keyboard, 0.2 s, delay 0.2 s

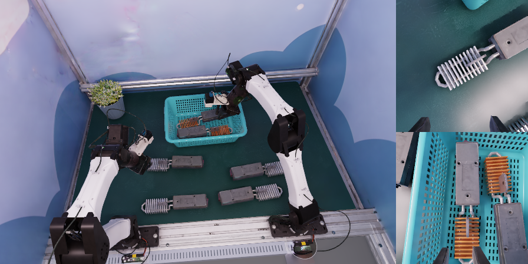R 65 774 625, -52 85 -8, -16 -1 99, 26. L -235 803 427, 22 90 38, 86 1 -51, 59. Camera 936, -2 82 57, 100 3 0

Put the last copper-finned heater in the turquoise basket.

esc
